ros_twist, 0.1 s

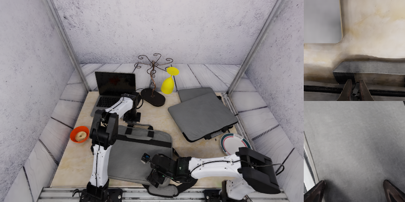R 115 55 65, 27 51 -82, 88 -47 -1, 89. L 411 182 43, 3 2 -100, -6 -100 -2, 10. Camera -128 63 876, 66 0 -75, 0 -100 1

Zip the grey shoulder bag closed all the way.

right_twist: {linear: {x: 0.001, y: 0.006, z: 0.008}, angular: {x: 0.00, y: 0.00, z: 0.00}}
right_gripper: {position: 0.089}
left_twist: {linear: {x: -0.007, y: -0.144, z: -0.002}, angular: {x: 0.00, y: 0.00, z: 0.00}}
left_gripper: {position: 0.000}
